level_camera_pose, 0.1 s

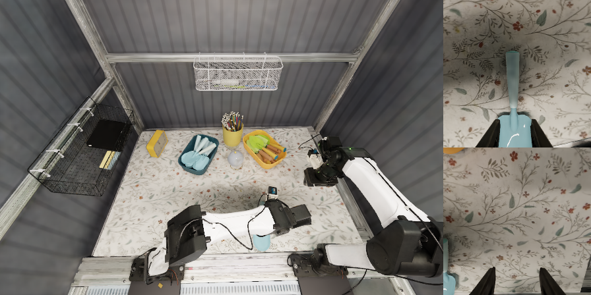R 375 649 332, 0 99 16, 100 0 0, 50. L 175 704 207, 9 92 38, 98 -2 -19, 35. Camera 799, -1 78 63, 100 1 0
R594662333500599516600500500050 L544676302509592538598498481035

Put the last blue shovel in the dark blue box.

R594661331499599517600501503050 L543679303506591541598501483036
